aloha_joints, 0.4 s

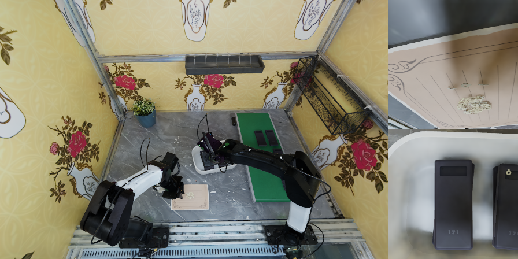R joints 50 109 84 -42 16 33, 321 8 119, 46 11 -88, 23 -97 0, 61. L joints -23 82 39 -45 25 -98, 168 154 48, -12 -40 -91, 96 -28 -1, 19. Camera -119 85 871, 64 0 -77, -2 -100 -2
[-0.397, 1.424, 0.680, -0.778, 0.432, -1.716, 0.20, 0.871, 1.901, 1.461, -0.726, 0.278, 0.585, 0.65]

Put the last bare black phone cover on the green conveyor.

[-0.397, 1.424, 0.680, -0.778, 0.432, -1.716, 0.22, 0.890, 1.905, 1.479, -0.749, 0.315, 0.617, 0.66]
